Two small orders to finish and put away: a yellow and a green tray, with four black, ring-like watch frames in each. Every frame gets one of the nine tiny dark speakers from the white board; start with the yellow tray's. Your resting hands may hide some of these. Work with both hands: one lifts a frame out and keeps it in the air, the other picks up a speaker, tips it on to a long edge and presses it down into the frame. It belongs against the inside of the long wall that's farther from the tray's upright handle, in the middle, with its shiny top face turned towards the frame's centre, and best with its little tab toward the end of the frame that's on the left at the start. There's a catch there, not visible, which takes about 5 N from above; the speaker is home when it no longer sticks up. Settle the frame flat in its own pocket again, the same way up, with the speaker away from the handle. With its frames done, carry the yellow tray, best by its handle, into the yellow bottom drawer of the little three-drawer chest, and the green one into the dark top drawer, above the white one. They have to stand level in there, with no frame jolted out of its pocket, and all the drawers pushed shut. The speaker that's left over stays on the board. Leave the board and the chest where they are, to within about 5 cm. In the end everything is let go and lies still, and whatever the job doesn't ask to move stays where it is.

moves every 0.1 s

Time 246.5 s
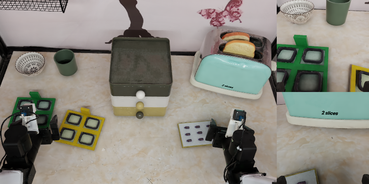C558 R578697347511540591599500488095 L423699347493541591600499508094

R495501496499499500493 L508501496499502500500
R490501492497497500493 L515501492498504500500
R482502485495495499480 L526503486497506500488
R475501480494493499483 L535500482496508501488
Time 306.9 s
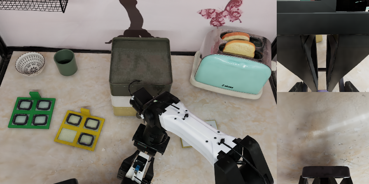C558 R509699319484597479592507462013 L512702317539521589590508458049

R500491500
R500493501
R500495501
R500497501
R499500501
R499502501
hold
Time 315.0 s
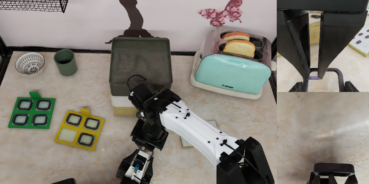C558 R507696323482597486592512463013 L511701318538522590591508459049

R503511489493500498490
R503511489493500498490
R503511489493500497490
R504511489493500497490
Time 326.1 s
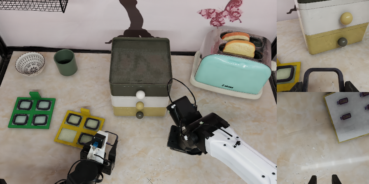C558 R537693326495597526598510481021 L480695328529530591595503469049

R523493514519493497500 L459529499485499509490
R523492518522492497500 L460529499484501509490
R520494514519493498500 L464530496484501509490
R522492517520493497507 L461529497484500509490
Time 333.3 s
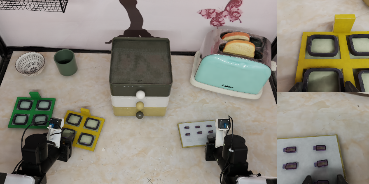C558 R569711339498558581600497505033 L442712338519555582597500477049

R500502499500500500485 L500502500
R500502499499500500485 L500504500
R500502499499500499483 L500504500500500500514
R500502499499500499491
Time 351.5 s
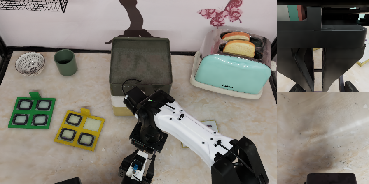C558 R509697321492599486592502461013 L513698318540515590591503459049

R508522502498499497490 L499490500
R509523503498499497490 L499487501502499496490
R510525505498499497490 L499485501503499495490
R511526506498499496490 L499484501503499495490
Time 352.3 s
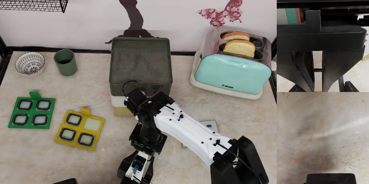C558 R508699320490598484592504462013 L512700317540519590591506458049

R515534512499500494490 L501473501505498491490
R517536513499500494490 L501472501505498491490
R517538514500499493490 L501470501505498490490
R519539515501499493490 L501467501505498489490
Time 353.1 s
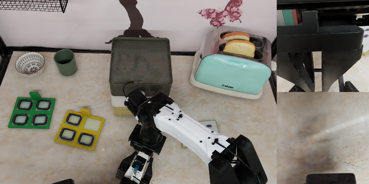C558 R507700320487597481592505462013 L511701317540522589590509458049

R500502502
R500502502
R500498501
R500495500
R500492499
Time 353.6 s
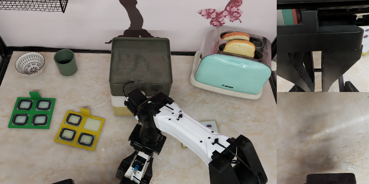C558 R507700320488597481592504461013 L511701317540522589590509458049

R500490498
R500488498
R500487496 L500502500
R500488495500499501490 L499504500
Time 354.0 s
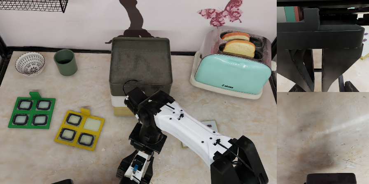C558 R508698320488598482592504460013 L511699317540520589590507458049

R501490494499499502490 L499506500
R502494494498500503490 L499506500
R503499494497500504490 L499505500
R503504494496500503490 L499504500
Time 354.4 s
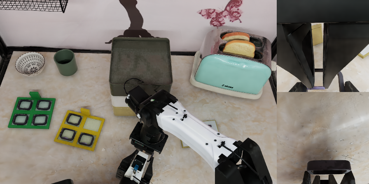C558 R508695319487598483592505460013 L511700317540521589590508458049

R503508494496500503490 L500503500
R501509497497500503490 L500502500
R501511497497499502490
R500508498498499502490
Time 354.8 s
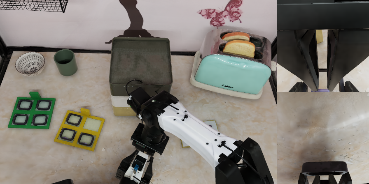C558 R508696319486597481591505460013 L511700317540521589590508458049

R500507498
R500507497
R500507497
R501507497
R501507497
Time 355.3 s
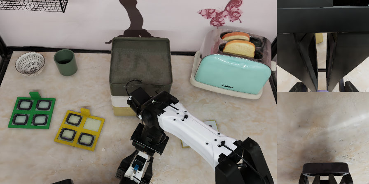C558 R508697319485597481591506460013 L511700317540521589590508458049

R501506498
R500503499
R499502500
R500502499
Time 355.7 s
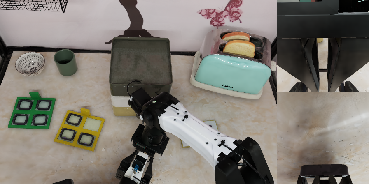C558 R508698318484597480592507460013 L511701317540521589590509458049

R500502499
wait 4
R500501499
R499501498
R499501498
R499501498
R499501498
hold
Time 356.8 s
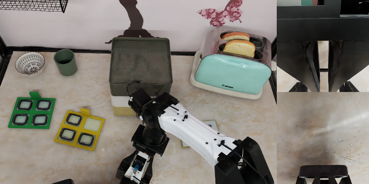C558 R509698318485597480592506460013 L511701317540522589590509458049

hold
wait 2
R499500500
R499501500
R499502500
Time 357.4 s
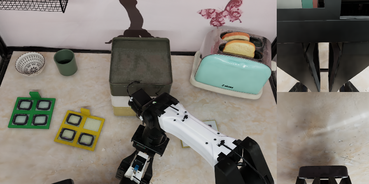C558 R509698318484597480591506460013 L511701317540522589590509458049

R499502500
R499503500
R499504500
R499505501
R499505501
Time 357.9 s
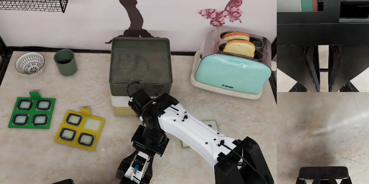C558 R508698318484597479591506460013 L511701317540522589590509458049

R500505502
R500506502
R500507503
R500507504
R500510504
R500513505
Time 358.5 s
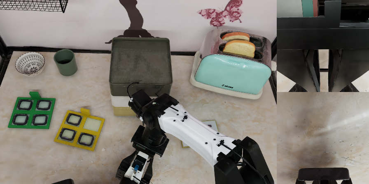C558 R508699318484596479591507460013 L511701317540521589590509458049

R500512505
R501513506 L500498499
R501514505 L500496499
R501515505 L500495499
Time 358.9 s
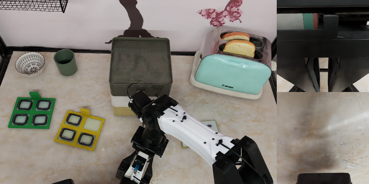C558 R508701318483596479591507459013 L511701317539522589590509458049

R501516506 L500493499
R502516507 L500491499
R502516507 L501488499501500497490
R503516508 L501486498502500496490
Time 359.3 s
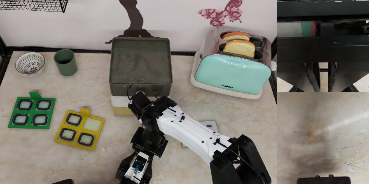C558 R508703318483596479591507459013 L510702317539524589590511458049

R503518509 L501483498502500495490
R504518509 L501481498502500495490
R505520510 L501479499503500494490
R506521511 L502475498503500493490
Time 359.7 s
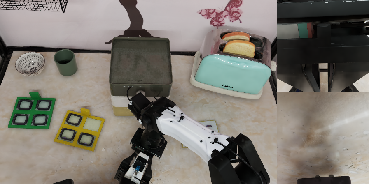C558 R507704318482596477591507460013 L510704316538526589590513458049

R507521512502499498490 L502473498503500492490
R507523513502499497490 L503470498504500491490
R508524515503500497490 L503468499504500490490
R509525516503500496490 L504466499505500489490
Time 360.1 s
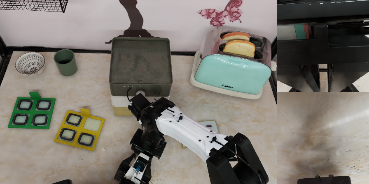C558 R507705318481595476591508460013 L509705316537529588589515458049

R510526517504500496490 L504463499505500488490
R511528518504500495490 L505460499506500487490
R512528519504500495490 L505459499506500486490
R513527519505500494490 L506458499507500485490
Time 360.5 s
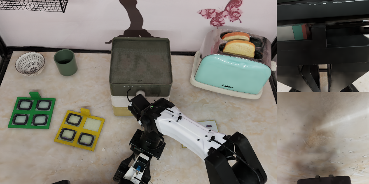C558 R506706317479594474591509460013 L508706316536531588589517457049

R514526520505500494490 L507457500507500484490
R515525520506500493490 L508455500507500484490
R515525520506500493490 L508455500507500484490
R515525520506500493490 L508455500508500484490
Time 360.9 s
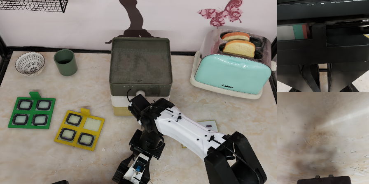C558 R505706317477594473591510460013 L508706315536532588589518457049

R500500500500500500490 L500500500500500500490
R500500500500500500490 L500500500
hold
R500501503 L501498500
R501502503501500500514 L501498500
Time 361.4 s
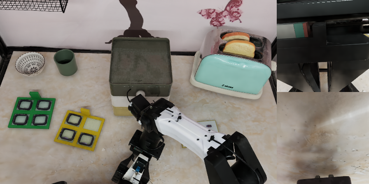C558 R505706316477593472591511460014 L508706315536532588589518457049

R501502503501500500506 L501498501
R501501504501500500507 L501498501
R500499504 L502498500
R502494504 L502500500
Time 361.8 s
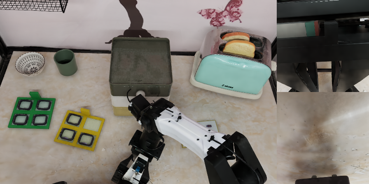C558 R505706316477593472591510460021 L507706315535532588589518458049

R503488505 L502503500
R506480507 L501505499
R508472509 L501508499
R511465511 L500513498
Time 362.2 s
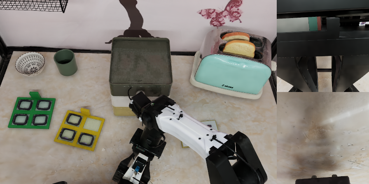C558 R506703317478593471591509459021 L509703315537528589590514458049

R513460513503500501500 L498520497498501503490
R518464516511497499500 L490522501496500506490
R523470515517494497500 L481523507494498507490
R526478513522492495500 L472522513492497508490
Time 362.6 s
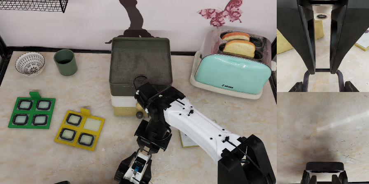C558 R510695321479596479592512462021 L509702316538525589590511458049

R528487514525491493500 L464520517490496508490
R528494517527491493500 L460516519489496507490
R526496522528491493500 L461516518488497507490
R525495525530490494500 L460520518486498508490
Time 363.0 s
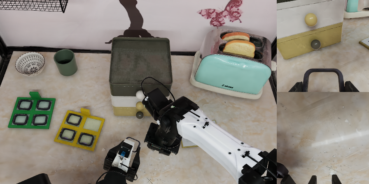C558 R519695322487599499595512471021 L499698325532526591593507465049

R524492528531490494500 L459524517484498509490
R524491529532490494500 L459526516483498509490
R523490531532491494500 L459527514482499509490
R524491532532491494500 L460528513482499508490
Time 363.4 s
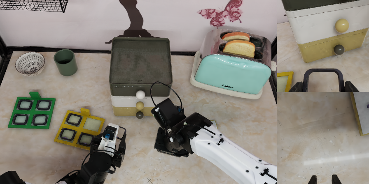C558 R527696324492597523598511484021 L487695334527531591595504470049

R524490533532491494500 L461527513482499507490
R523489534533491494506 L463526514482499506490
R522487535533491494506 L465523515482499506490
R522486537534491495507 L468520515482499505490
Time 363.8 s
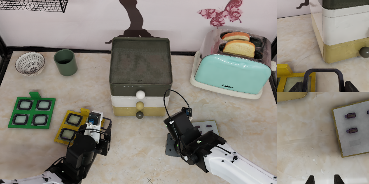C558 R536698328496589545600508495027 L475694342521538590597502476049

R522485538535491495500 L470520512482500504490
R523484538535491495505 L473524509482500504490
R521481538536490495500 L475527507483500504490
R516481537534491495500 L482533502485502504490
